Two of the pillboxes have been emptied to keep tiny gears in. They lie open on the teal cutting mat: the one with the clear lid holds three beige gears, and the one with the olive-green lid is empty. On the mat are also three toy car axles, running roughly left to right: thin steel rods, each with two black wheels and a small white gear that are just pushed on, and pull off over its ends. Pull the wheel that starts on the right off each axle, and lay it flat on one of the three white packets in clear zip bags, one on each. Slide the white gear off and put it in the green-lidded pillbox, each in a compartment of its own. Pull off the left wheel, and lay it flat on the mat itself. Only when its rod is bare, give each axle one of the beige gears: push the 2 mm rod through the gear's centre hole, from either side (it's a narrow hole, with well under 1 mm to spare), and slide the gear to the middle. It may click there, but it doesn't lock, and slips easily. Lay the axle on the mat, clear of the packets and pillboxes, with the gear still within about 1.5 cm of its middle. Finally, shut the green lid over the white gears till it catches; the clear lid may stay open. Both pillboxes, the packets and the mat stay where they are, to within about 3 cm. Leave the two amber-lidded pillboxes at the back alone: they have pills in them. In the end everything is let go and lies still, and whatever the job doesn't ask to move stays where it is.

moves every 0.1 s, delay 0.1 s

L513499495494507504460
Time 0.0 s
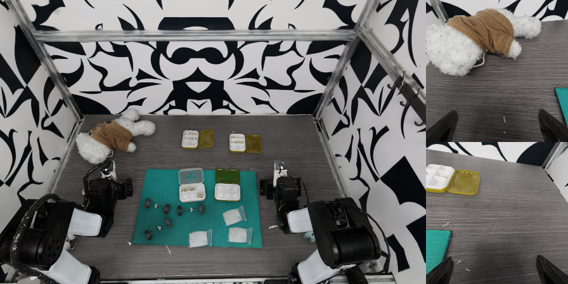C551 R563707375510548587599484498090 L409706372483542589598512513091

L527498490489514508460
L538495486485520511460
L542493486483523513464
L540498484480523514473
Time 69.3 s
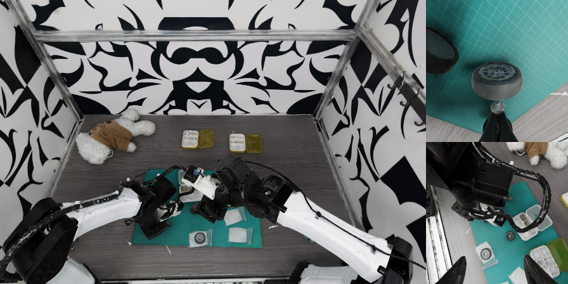C551 R490662329434571525536500593062 L451716325498600498558500418001

L503474502509507476500
L509468505512510472500
L517469508513512470500
L521471508512513470500
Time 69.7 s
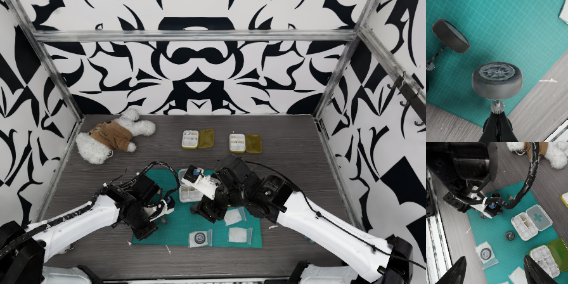C551 R490662329434571525536500593062 L450709324518598505556495417001

L524473509512514470500
L527471510513514469500
L529470511514514468500
L530468512515514468500
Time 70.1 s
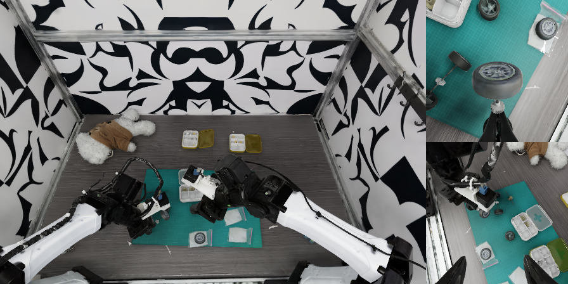C551 R490662329434571525536500593062 L453704326543589512548488413001

L532466513516514467500
L532464513517514467500
L531462513518513466500
L530460513519513466500
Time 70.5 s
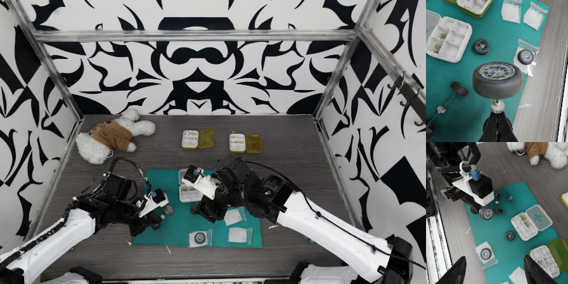C551 R490662329434571525536500593062 L459699328567573515537484409001

L530458513520513465500
L529456513520513465500
L528456513519512465500
L526456513519512466500
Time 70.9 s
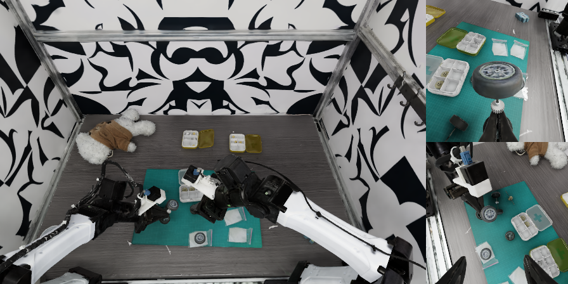C551 R490662329434571525536500593062 L466693331586548516525486404001

R483501506 L526454512519512465500
R466501512 L525451511521512465500
R458504515 L518455508519509473500
R459505517 L513458504518507480500
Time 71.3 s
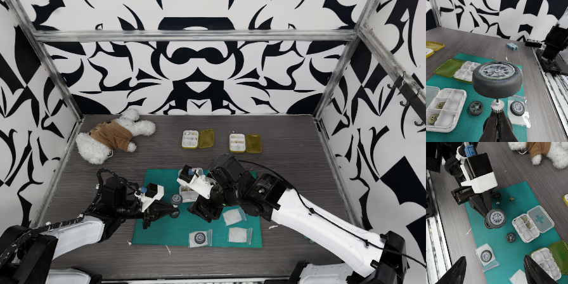C551 R486663330436573524535500594062 L472689334597522513516486402001

R466505517501501503500 L507463501516505487500
R467503517502501504500 L505469498514504492500
R474499513502501504500 L504478497511504495500
R482496508502500504500 L503483498509503496500
